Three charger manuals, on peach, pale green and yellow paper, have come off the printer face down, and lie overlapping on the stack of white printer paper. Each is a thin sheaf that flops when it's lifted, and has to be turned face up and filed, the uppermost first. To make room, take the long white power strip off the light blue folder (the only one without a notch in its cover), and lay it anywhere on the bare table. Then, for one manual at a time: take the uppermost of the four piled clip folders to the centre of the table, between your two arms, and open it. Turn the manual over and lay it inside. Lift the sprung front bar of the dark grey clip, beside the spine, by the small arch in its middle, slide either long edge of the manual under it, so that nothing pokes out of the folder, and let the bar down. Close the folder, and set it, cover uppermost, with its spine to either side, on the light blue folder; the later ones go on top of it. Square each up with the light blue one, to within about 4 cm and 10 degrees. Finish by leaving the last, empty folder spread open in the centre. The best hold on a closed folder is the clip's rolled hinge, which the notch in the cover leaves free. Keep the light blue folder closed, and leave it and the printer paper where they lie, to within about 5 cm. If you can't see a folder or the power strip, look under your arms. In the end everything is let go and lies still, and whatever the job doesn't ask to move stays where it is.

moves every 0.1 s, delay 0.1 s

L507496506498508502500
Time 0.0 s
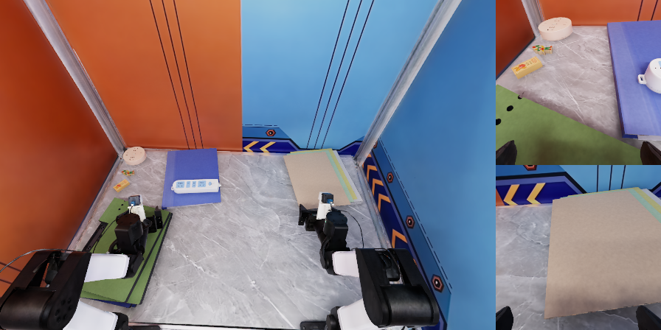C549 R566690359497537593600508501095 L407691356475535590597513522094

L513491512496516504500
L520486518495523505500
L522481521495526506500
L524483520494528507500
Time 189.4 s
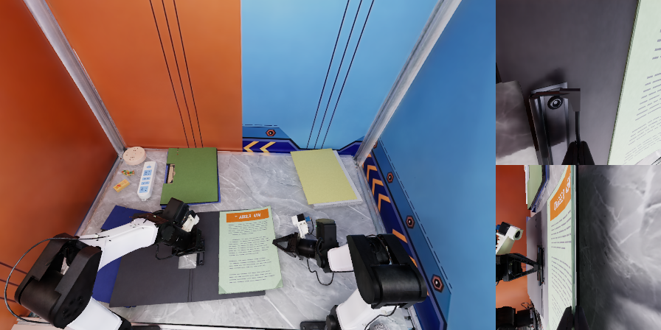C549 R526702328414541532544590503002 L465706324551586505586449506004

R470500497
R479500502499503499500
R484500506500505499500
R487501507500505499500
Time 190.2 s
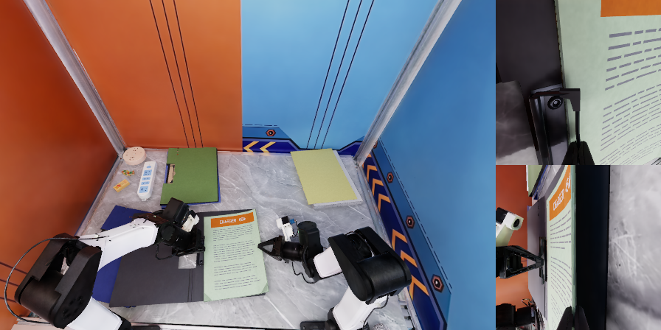C549 R514702326413540529543590504002 L465706324551586505586449506004

R490501504500504499500
R490502504500504499500
R492501505500504499500
R495501505500503499500
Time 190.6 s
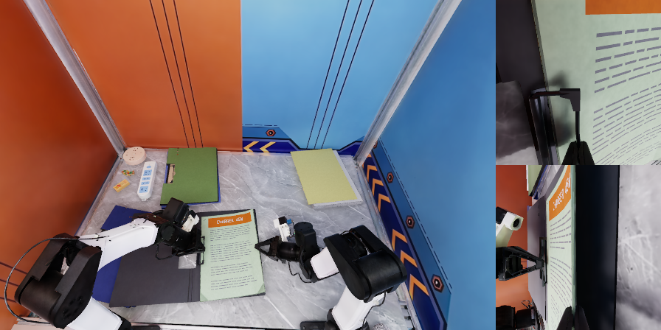C549 R511702326413540529543590504002 L465706324551586505586449506004

R498500505500503499500
R498500505500503499500
R498500505500503499500
R498500505500503499500
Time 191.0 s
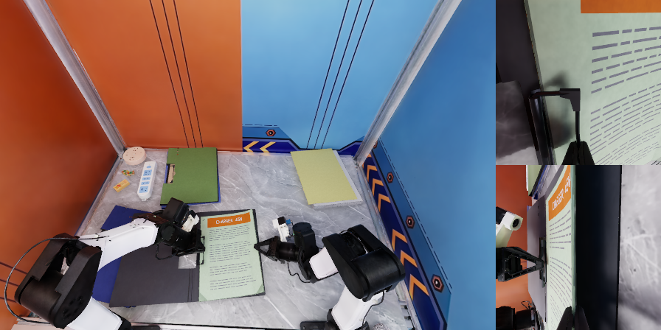C549 R511702326413541529543590504002 L465706324551586505586449506004

R499500505500503499500
R500500505
R500499504
R499499503
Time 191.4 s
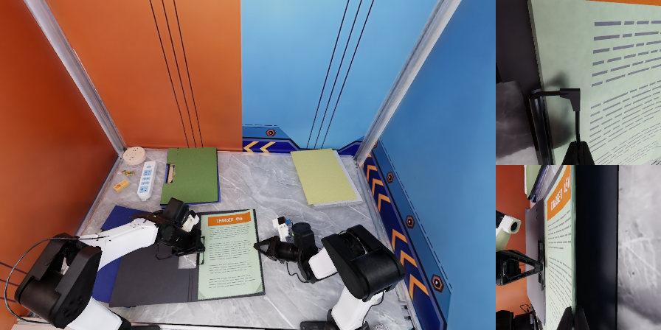C549 R511703327414541531544590503002 L465706324551586505586449506004

R499499502
hold
hold
hold
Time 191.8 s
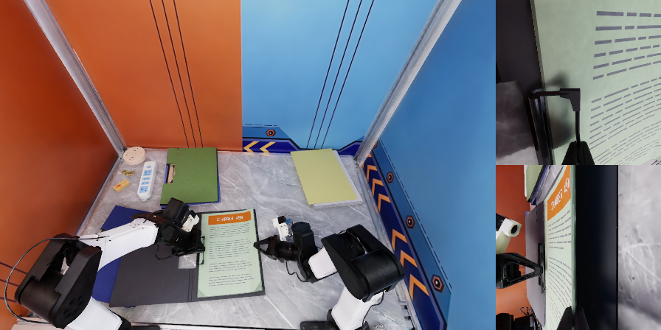C549 R511702327415541532544590502002 L465706324551586505586449506004

hold
L501501500499500508500
L502503500498500516500
L501504501497500523500
L501506500497499526500
L498508500497499527500
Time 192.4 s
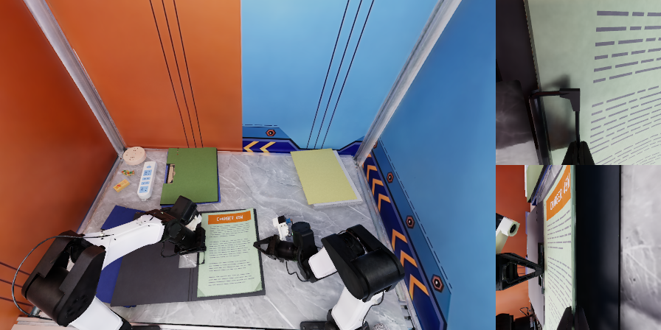C549 R511702328415541532544590503002 L466706324535594504593465506004

L497507499497498527500
L497505499498498519500
L496503499499499512500
L497501499499499506500
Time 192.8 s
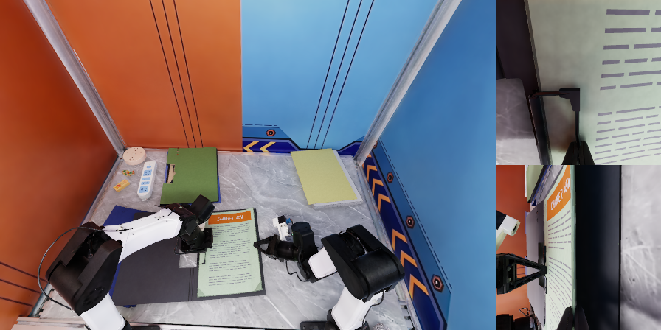C549 R511702328415541532545590503002 L466708324516599503598484507004

L498501500499499504500
L498501500500499503500
L498501500
hold
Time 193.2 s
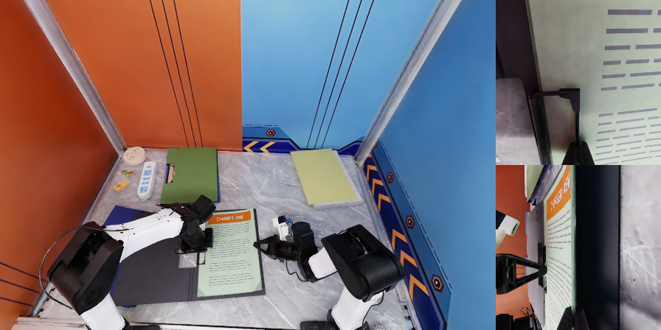C549 R511702328415541532544590503002 L466707324514599503599485507004

hold
hold
hold
L499501501
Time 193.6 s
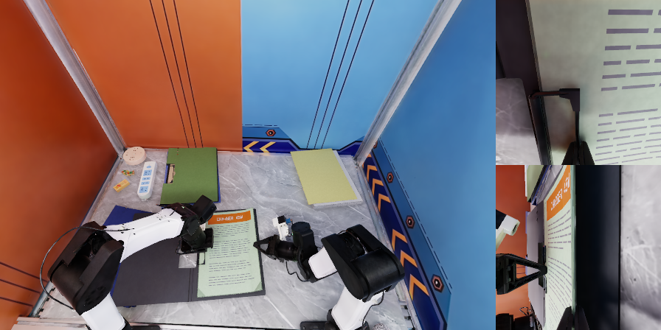C549 R511702328415541532544590503002 L466708324513599502599487507004

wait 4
R500500499499500500514 L499501501500500501514
R500500499499500500510 L499501501500500501511
R500500499499500500506 L500500500500500500507
L501500497
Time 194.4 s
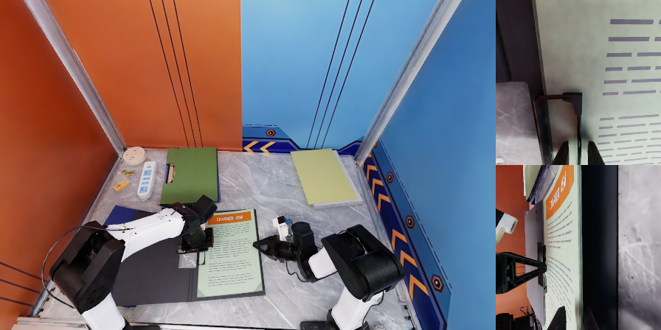C549 R511703327415542531545589502013 L465708325511599504599489508015

L502500497
R500498501 L502500497
R509498502 L499480496
R518498503 L497460496500500497500
R523497504501498500500 L483454494506498493500
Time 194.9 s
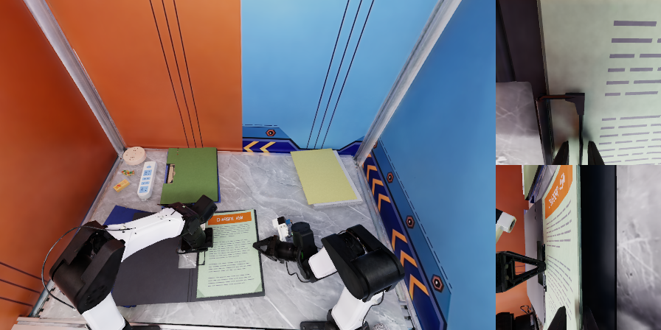C549 R512703327414542530544590500013 L465706324510599502599490508015

R525495505502497500500 L470455493512496488500
R514490504499490502515 L455469488514494485507
R505485504496483503515 L451482488515494484507
R498482503493478504523 L455487491517495483508
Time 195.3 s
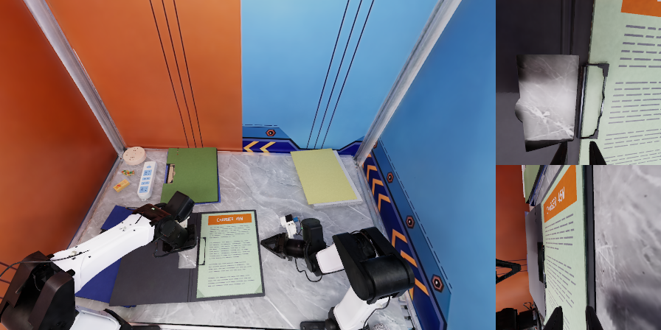C549 R518701330412541526543590501026 L451694321521596516596476516021

R497482498491476505515 L459485495520496482500
R496488491487477504523 L460482498523497481506
R496495485484478504515 L461481498524498481500
R490503482485483503509 L462481497524500482506
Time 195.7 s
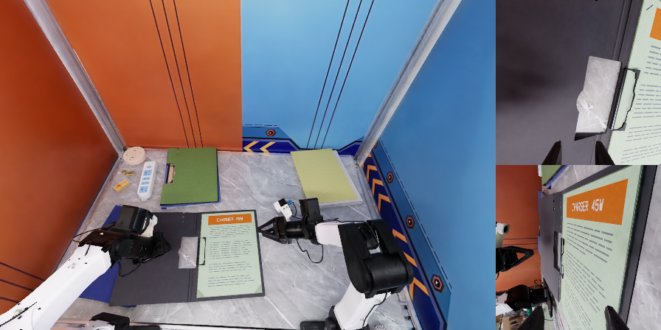C549 R515693336408538504538592508054 L433691318533587536587457524028

R485506482487488503500 L464481496524502482500
R481509484491493502500 L462480494525502481506
R476510489494495501500 L460480490526503481500
R482510496497498501500 L461483488526504482506
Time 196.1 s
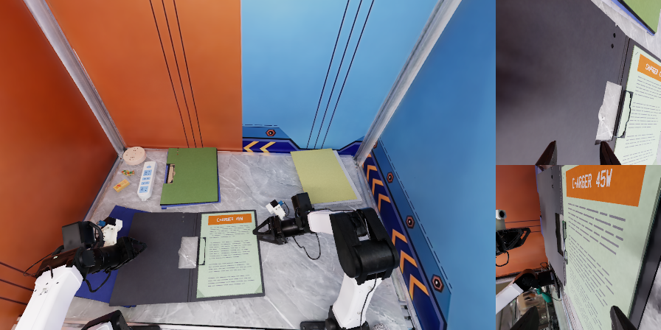C549 R510695332407537492536593503055 L414687317540573556575439525035

R491513499 L465484490527506484500
R498516500497501500500 L469488495524508490500
R501517499497501500500 L470492499522508496500
R501514498497501500500 L476503501519507501500
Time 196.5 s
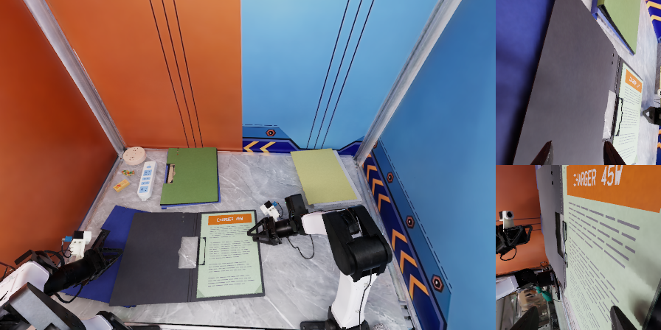C549 R507698333407536491535593504055 L399689314550558565563425518038

R501510497 L480516501515506502500
R501507497 L491526502511504502500
R501506496 L496531505510503503500
R502507496497500499500 L499519506509501504500
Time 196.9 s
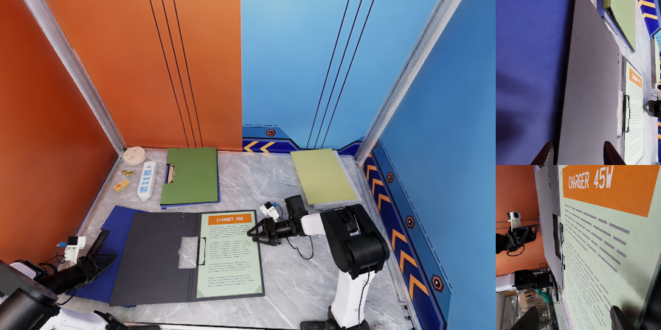C549 R507698333407535492535594504055 L395698313554553565563423511038

R502507495497500499500 L500508505508500503500
R502506496497500499500 L499498505508500503500
R501505496 L500497505507500502500
R501503498 L501497504506500501500
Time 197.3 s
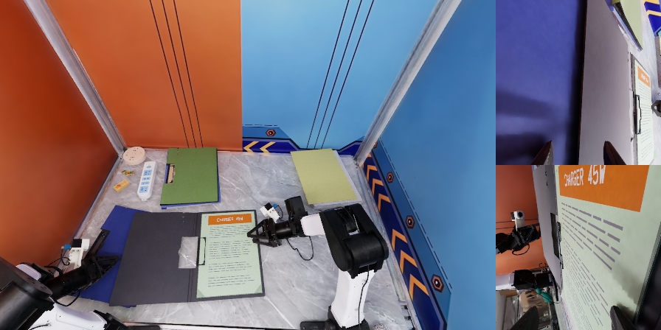C549 R507700332407535491535594502055 L395701313553553566564424509038

L501497503506500501500
L502497502505500500500
L502497502503500499500
L501497501
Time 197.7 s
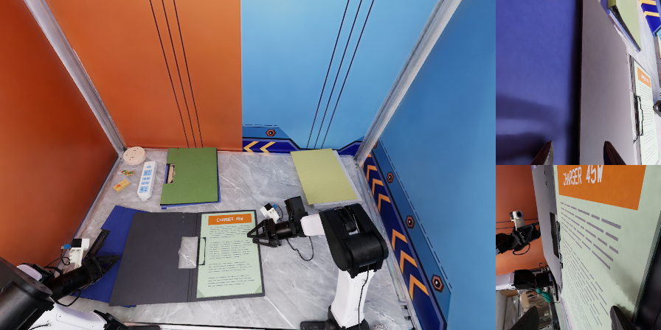C549 R507700332407535491535594502055 L395700314553551568565425506038

L501498500
hold
hold
hold
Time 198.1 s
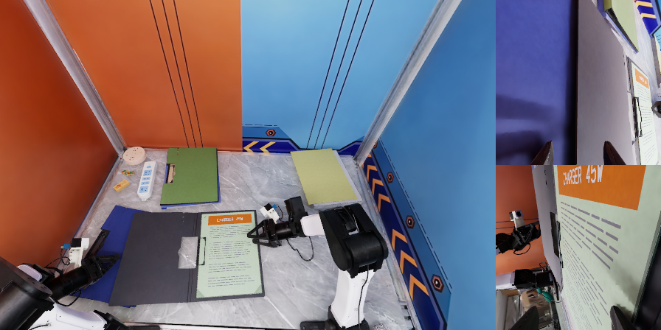C549 R507700332407535491535594502055 L395700315553550569565424504038

hold
L511500500
R501502500 L521500501
R501502500 L529499502
R500502500 L529497506
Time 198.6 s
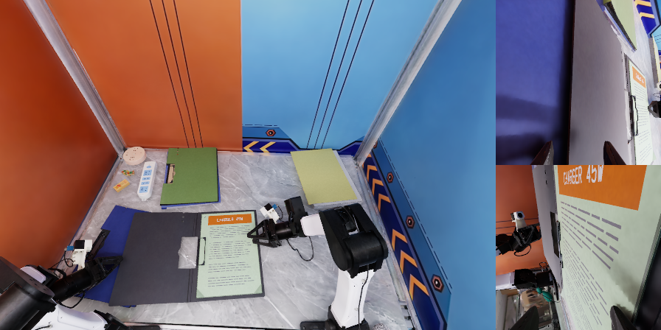C549 R507700332407535491535594502055 L401701313555549568563422506038

R500502500 L516497507502498503500
R500502500 L507497507
R501502500 L502483506500498500505
R501503500 L502469505501499500505
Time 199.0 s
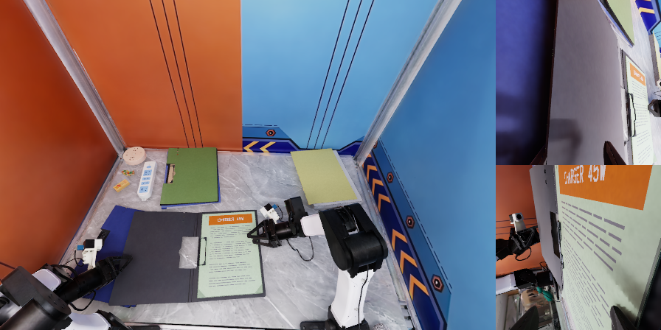C549 R507700332407535491535594502055 L406700314553550569564423507040

R501502500 L502469504
R501502500 L506464504501500500510
R501502500 L513462504499500498510
R500502500 L514463503499500498506
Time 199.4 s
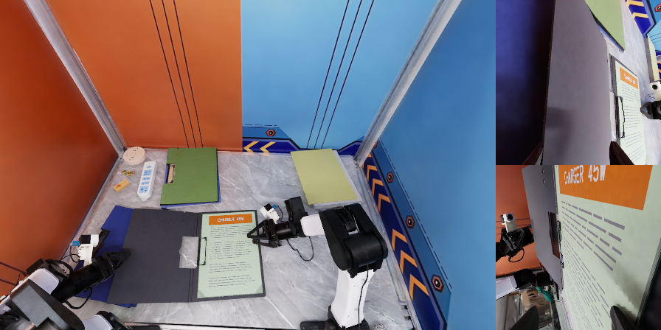C549 R507700332407535491535594502055 L407690315552550570566425505052

L516460503499499498507
R500502501 L518460503498499497507
R501502501 L516464503498499497500
L518463503498499498500
